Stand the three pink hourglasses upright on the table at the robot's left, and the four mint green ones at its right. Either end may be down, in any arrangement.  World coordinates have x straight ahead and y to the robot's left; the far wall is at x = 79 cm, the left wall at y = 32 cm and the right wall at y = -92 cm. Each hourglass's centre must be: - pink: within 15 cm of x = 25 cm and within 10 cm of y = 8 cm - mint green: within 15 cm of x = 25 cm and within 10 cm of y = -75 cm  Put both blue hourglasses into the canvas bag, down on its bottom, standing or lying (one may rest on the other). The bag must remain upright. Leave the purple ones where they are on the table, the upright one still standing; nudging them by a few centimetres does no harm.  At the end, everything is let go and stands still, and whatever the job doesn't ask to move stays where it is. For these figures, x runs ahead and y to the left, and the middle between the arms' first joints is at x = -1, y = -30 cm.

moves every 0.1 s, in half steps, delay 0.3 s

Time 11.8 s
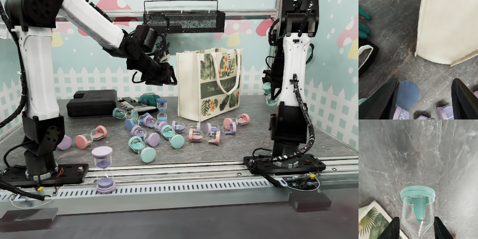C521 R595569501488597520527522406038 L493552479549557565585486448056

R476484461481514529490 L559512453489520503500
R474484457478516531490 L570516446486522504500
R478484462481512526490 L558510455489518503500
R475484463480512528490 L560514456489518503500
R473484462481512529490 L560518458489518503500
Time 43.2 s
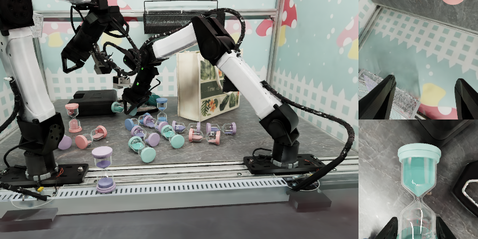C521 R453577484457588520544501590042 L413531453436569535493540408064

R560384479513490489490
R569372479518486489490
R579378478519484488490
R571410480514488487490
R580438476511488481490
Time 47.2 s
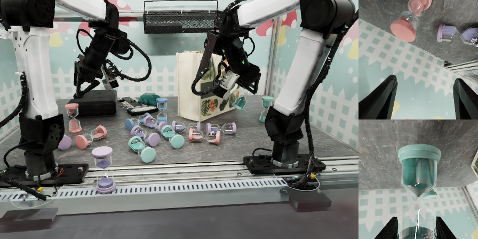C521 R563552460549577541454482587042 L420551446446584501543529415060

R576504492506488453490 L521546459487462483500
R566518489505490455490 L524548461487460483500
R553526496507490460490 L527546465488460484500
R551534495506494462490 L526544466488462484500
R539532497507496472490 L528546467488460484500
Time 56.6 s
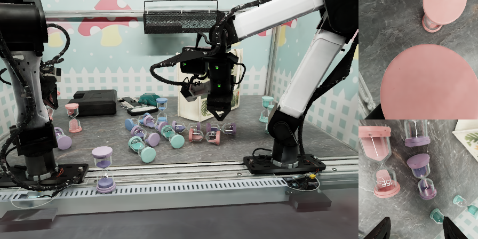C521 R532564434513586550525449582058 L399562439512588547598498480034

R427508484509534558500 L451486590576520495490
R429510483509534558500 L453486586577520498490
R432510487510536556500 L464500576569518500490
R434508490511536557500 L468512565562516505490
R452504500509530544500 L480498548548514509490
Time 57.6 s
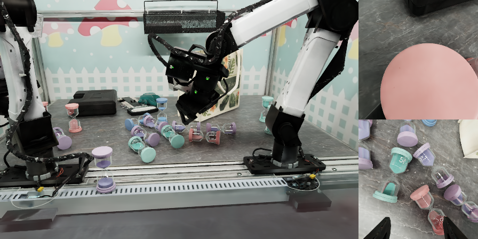C521 R509566426481579558574473562058 L384577458528550582596492472034

R465512501511524538500 L501504507514504508490
R473512503510522535500 L500504504510502506490
R478508506509520533500 L502504501507502504490
R483510506508518530500
R485512505509516528500 L504502498
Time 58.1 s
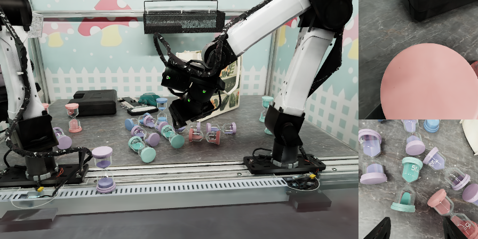C521 R504569424475574563584485552058 L383579460528544585595497470034

R485512505508516526500 L502502497
R485512505508516526500 L502502497
R487506506509514521500 L502502497
R492500507508510518500 L502502497
R496496507506506513500
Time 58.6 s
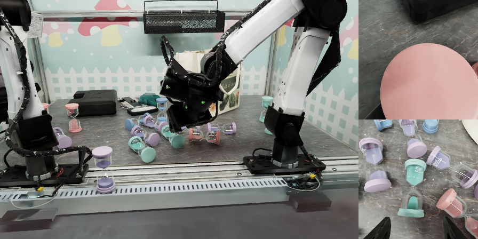C521 R502573424472570566589493545058 L383579460528543586595498469034

R498496508506506510500
R499496506507504508500
R501496507507504508500
R500498504506502506500
R498496503504502505500
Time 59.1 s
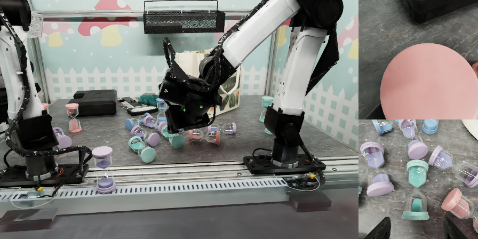C521 R501573424471568567590497542058 L384579460528542586595499469034

R496494502
hold
hold
hold
hold
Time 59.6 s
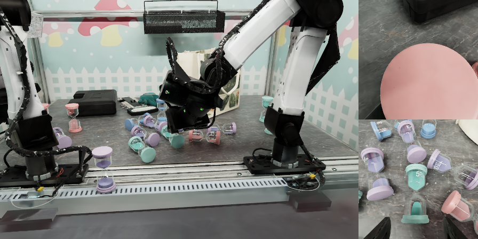C521 R501573424470565570591498541058 L384579460528542586595499469034

R496516507 L500502500498500499531
R488532516498502499500 L500500500498500499531
R486546520 L500500500498500499527
R485552522 L495492504
R486546517 L490476497504500505500
R483540513 L485464487506500506500
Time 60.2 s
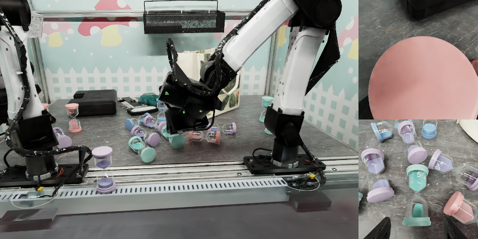C521 R500575425470564570592499540058 L384580459529544585595496469063

R481534510496496502500 L482450478506500506500
R483530506496494500500 L484442479508502507500
R486526504496494500500 L491442483509506505500
R490520501496494500500 L498454492508506502500
R492516498494496499500 L499458493509506500500
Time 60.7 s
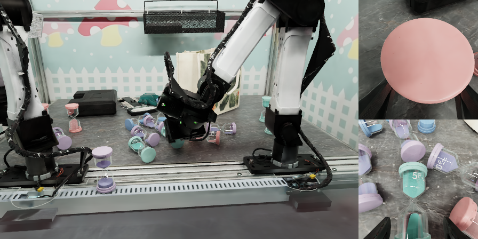C521 R499583429471563572592498538058 L382578454526546585596496472063

R495514497495496497500 L500458496509506500500
R495512497495496497500 L495454497510506503500
R495512497495496497500 L494450499511506504500
R498512496495496497500 L495452497511506504500
R498512496496496495500 L495454497511506504500
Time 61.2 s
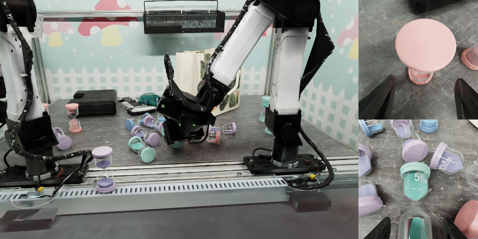C521 R498583430470563572592500539058 L382575451527547584596495472063

R498508496 L496456500511506504500
R498504499 L498460503511504504500
L499462506511504504500
L500464509511504504500
L497468510512504502500
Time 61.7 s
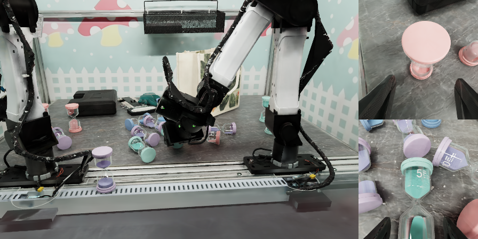C521 R498585429470565570591499540058 L381573449527547584596495471063

L497468510512504502500
L497468510511504504500
R497496501 L495470509511502504500
L496478507507502504500
L498488503
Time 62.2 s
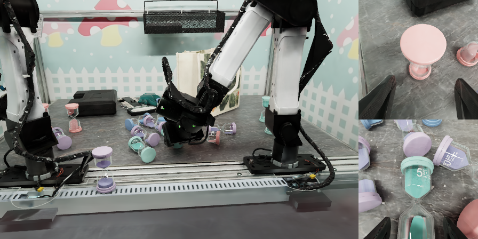C521 R498585430470565570591498541058 L381572449528546584595496470063

L498496503
hold
hold
hold
hold
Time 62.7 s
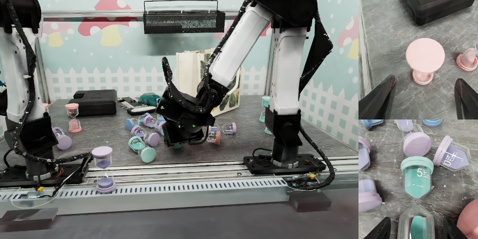C521 R498585430470565570591498541058 L381568450528543586595499469063

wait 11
R500500500500500500460
R500500500500500500460
R500500500500500500460
R500500500500500500460
R500500500500500500460
R500480500
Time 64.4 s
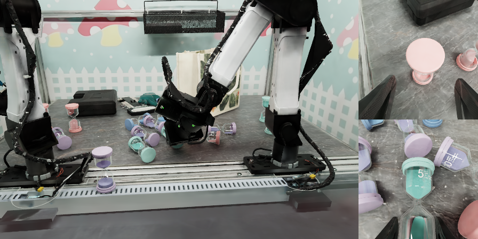C521 R498585430470565570591499541041 L381568450528543586595499469063

R500462500
R500432500
R500410500
R520400502496494491490
R540402502492490477490
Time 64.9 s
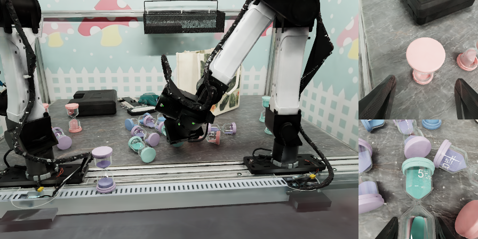C521 R497581430470565570591499541041 L380568450528543586595499470063

R564430504487482463490
R578456501484474452490
R589488498482470443490
R589500493478466442490
R584502490478464446490
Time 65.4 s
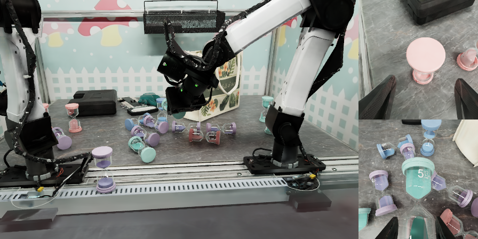C521 R501560432470569567590496544041 L380568450528543586595499470063

R580500488477462448490
R579500487475462451490
R579500487475462451490
R579502487474462453490
R581500484473460455490
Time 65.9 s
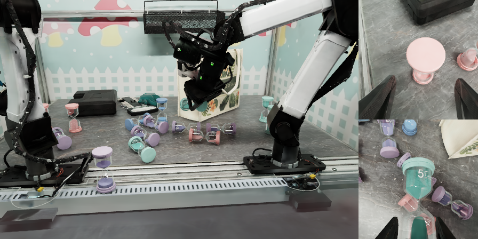C521 R518558434485583554577475559041 L380568450528543586595499470063

R581500484472460456490
R579498483472460456490
R580498481472460456490
R580496481471460458490
R582496482469462457490
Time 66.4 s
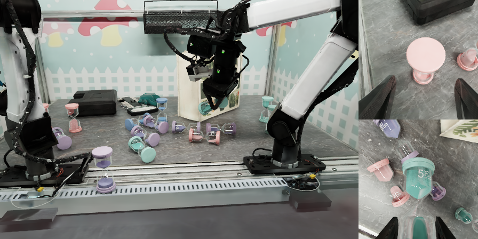C521 R534557435501591541557465574041 L380568450528543586595499470063

R583494483468462459490
R582492482468460459490
R583494480466460458490
R583492480466460458490
R586490482466462458490
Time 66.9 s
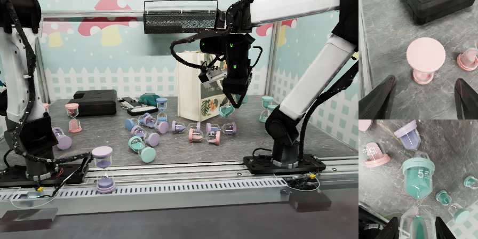C521 R549556435519594530535465587041 L380568450528543586595499470063

R589488486466462458490
R589488489467462456490
R589492489467460456490
R589496489466460455490
R593508486464462454490
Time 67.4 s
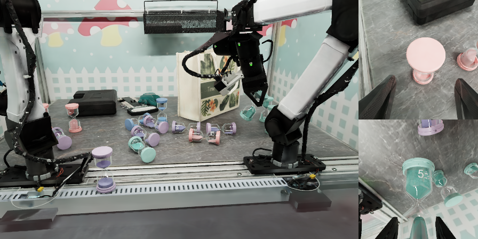C521 R563555435535592520514474596041 L380568450528543586595499470063

R594520484462462453490
R578544484467466461490
R556556490475470467490
R538562494482476476490
R526550499488482484490
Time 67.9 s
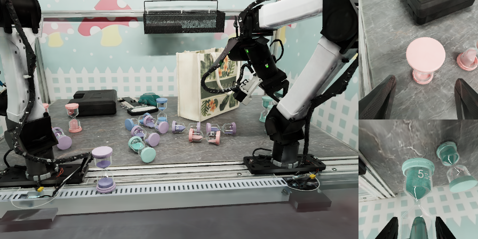C521 R581556434555582512491491599041 L380568450528543586595499470063

R516542500494488490490
R510536499495492493490
R506536497494494494490
R506532494494496494490
R505526491493496496490
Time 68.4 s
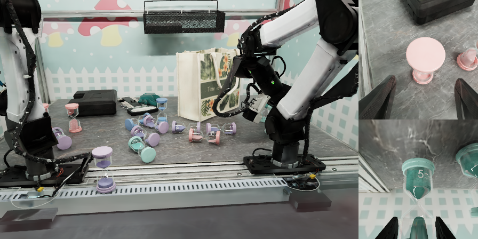C521 R586566434561578514481498598041 L380568450528543586595499470063

R507524488491498495490
R507524488491498495490
R506526485491498495490
R507528483490498494490
R506522485490498494490
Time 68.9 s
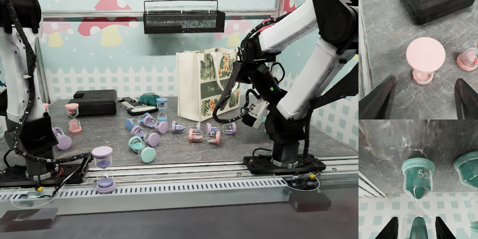C521 R586569435561578515480496598041 L380568450528543586595499470063

R508516486491498495490
R508512486491498495490
R507510483491500495490
R508510482490498494490
R508510482490498494490
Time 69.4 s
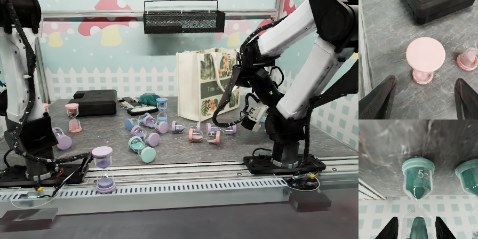C521 R586572435561577515480496598041 L380568450528543586595499470063

R508508482491500495490
R505506487492500498490
R502506488493500501490
R501506489493500501490
R499506490495500502490
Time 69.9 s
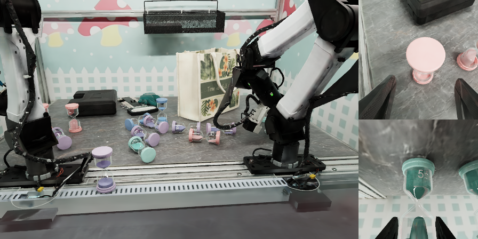C521 R587572434563576515480498598041 L380568450528543586595499470063

R498506492
R498504492
R497504494
R497504494
R498504495
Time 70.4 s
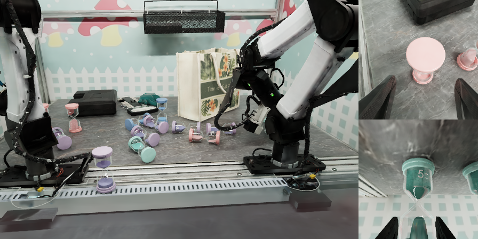C521 R587572434564576514480500598041 L380568450528543586595499470063

R498502495
R498502496
R498504496497500501523
R499506497499500502523
R498506499499500502521
R500496509
R491472516508498498500
R482452515508500498500
R471426515511500497500
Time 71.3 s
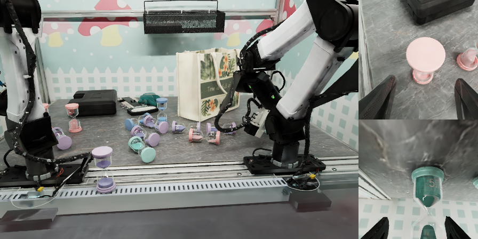C521 R587575431562578509480504598063 L380568450528543586595499470063

R463408516513502498500
R451406509514506503500
R441410503516512509500
R427434502520518518500
R419456500524524527500
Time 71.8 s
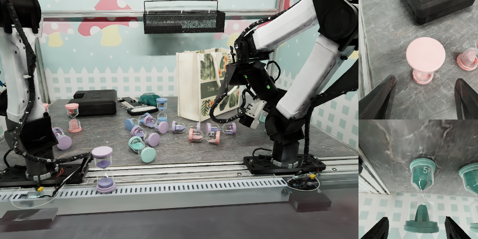C521 R580565432561578512477504597063 L380568450528543586595499470063

R435476502521524524500
R428486501524526530500
R417490504528528536500
R429490508526522531500
R421492510528526536500
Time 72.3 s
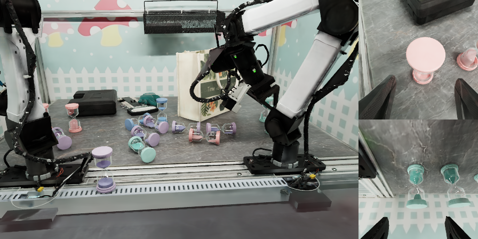C521 R567558430552584512484495599063 L380568450528543586595499470063

R411494511530526540500
R418494515528522536500
R409494515529524542496
R400496514532526546500
R412492517528522539500
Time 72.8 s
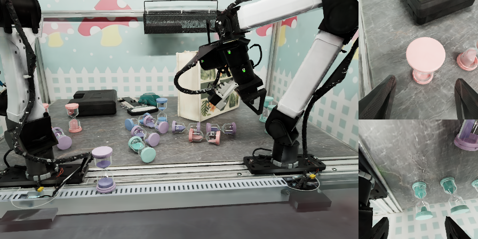C521 R555559426539591515495485599063 L380568450528543586595499470063

R403492516530524545500
R394490516530528549500
R405488517528522544500
R395488514528524548500
R389488513529528554500
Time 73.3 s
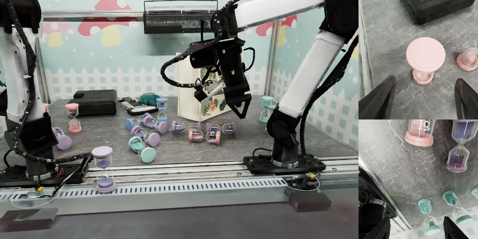C521 R543560424526594520509477597060 L380568450528543586595499470063

R400486514526522547500
R394486513527526550500
R387486512527528554500
R403484514524522546500
R396482512526526552500
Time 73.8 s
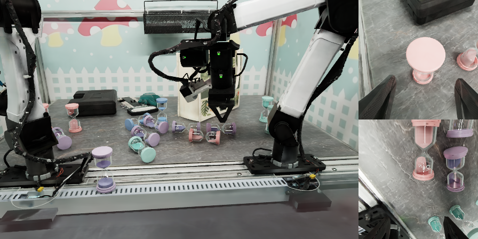C521 R531562422511596527523471593060 L380568450528543586595499470063

R389482513529530554500
R405482513526524547500
R397482511526526552500
R393480510527530557500
R377482506531532563500
